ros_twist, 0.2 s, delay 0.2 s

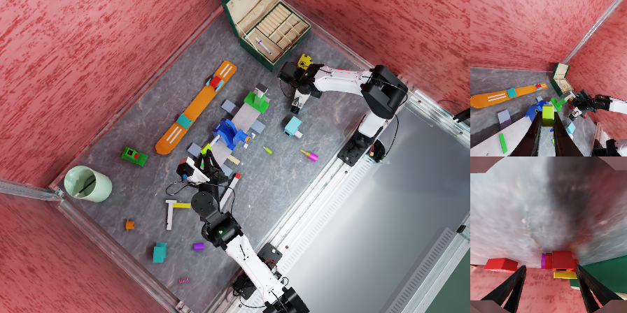R 292 -350 36, 12 -48 -87, 96 27 -2, 72. L 352 138 292, 70 -69 -19, -50 -67 55, 14. Camera 149 255 1323, 13 -16 -98, -77 -64 0

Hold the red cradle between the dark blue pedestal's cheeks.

right_twist: {linear: {x: 0.003, y: -0.013, z: -0.029}, angular: {x: -0.03, y: 0.01, z: -0.01}}
right_gripper: {position: 0.072}
left_twist: {linear: {x: -0.001, y: 0.000, z: 0.002}, angular: {x: 0.00, y: 0.00, z: 0.00}}
left_gripper: {position: 0.000}
